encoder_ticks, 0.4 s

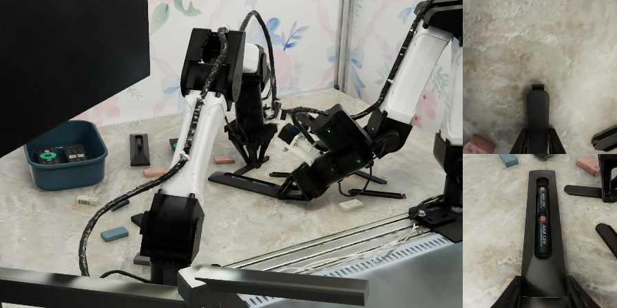R joints 63 90 19 29 23 19, 208 -44 15, 66 43 -62, 55 -84 0, 43. L joints -43 141 121 -61 4 25, 365 -56 14, 6 -16 -99, -93 -36 0, 16. Camera -829 658 639, 80 -44 -40, -48 -88 1
2764,3075,2267,2381,2306,2268,43,1559,3650,3425,1355,2090,2331,16

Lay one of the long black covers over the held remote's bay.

2759,3075,2267,2379,2302,2265,32,1560,3637,3509,1257,2092,2092,10
